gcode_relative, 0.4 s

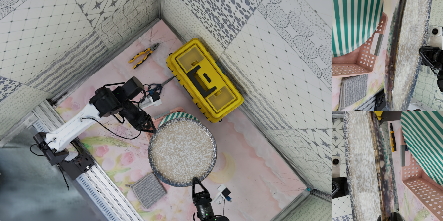R 361 -118 220, 39 87 -28, -13 -25 -96, 9. L 358 156 283, 12 -81 -57, 10 -56 82, 43. Camera 402 111 1210, 5 6 -100, 76 -65 0

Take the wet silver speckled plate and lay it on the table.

T1 G91 G1 X0.9 Y-0.5 Z2.9 A0.0 B-0.7 C0.0 S0.0
T2 G91 G1 X6.1 Y-29.4 Z-21.3 A-0.1 B-0.3 C-0.1 S44.0
